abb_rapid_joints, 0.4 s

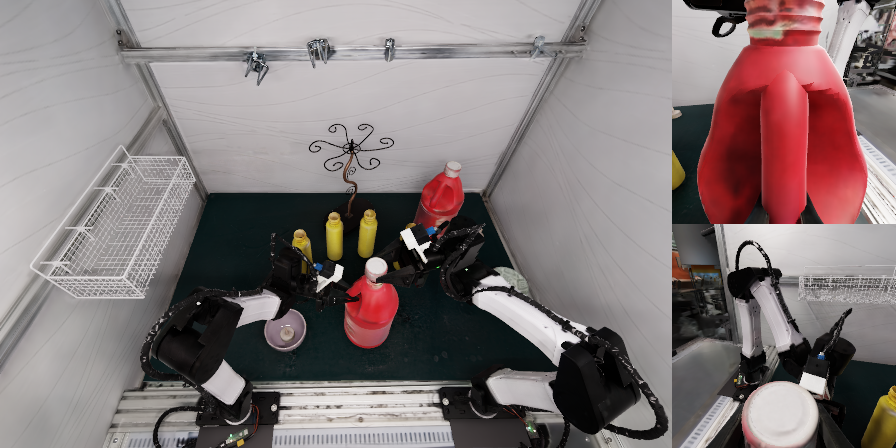R joints 24 73 48 28 -80 3, 204 -35 326, -23 97 0, 97 23 0, 47. L joints -28 91 35 42 75 14, 213 10 187, -23 -97 -6, -97 23 -1, 15. Camera -134 61 880, 64 -1 -76, -2 -100 0
T_ROB_R: MoveAbsJ [24.1,73.4,48.3,27.9,-79.9,2.5], vmax, fine, tool0;
T_ROB_R: g_MoveTo 47.0;
T_ROB_L: MoveAbsJ [-27.7,91.2,35.3,42.1,74.8,13.7], vmax, fine, tool0;
T_ROB_L: g_MoveTo 14.6;

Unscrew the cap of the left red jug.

T_ROB_R: MoveAbsJ [23.2,72.3,48.6,24.3,-77.0,1.4], vmax, fine, tool0;
T_ROB_R: g_MoveTo 42.3;
T_ROB_L: MoveAbsJ [-27.8,90.5,35.8,42.4,75.7,14.5], vmax, fine, tool0;
T_ROB_L: g_MoveTo 0.0;
